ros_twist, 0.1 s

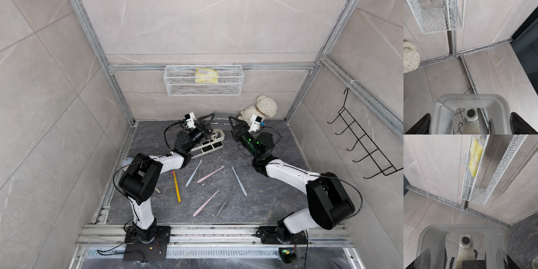R 406 -76 333, 79 58 20, 34 -14 -93, 65. L 426 8 328, 63 -70 34, -35 14 93, 73. Camera -135 56 877, 65 1 -76, 0 -100 -1

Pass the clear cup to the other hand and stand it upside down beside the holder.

right_twist: {linear: {x: -0.009, y: -0.008, z: 0.024}, angular: {x: 0.08, y: -0.06, z: 0.09}}
right_gripper: {position: 0.024}
left_twist: {linear: {x: 0.000, y: 0.000, z: 0.000}, angular: {x: 0.00, y: 0.00, z: 0.00}}
left_gripper: {position: 0.095}
